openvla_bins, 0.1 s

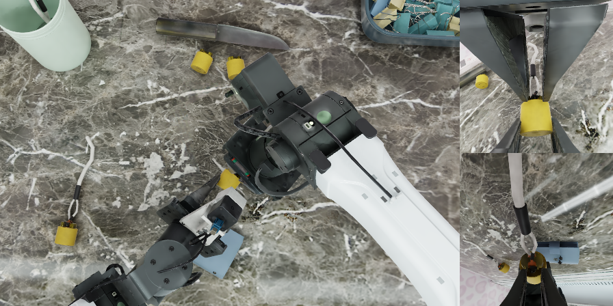R 15 28 661, -38 25 89, 69 72 9, 16. L -11 54 678, 54 -66 53, 70 69 15, 32. Camera 768, 2 -16 -99

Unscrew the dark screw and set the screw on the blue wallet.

128 128 128 128 128 128 47 128 128 128 128 128 128 0
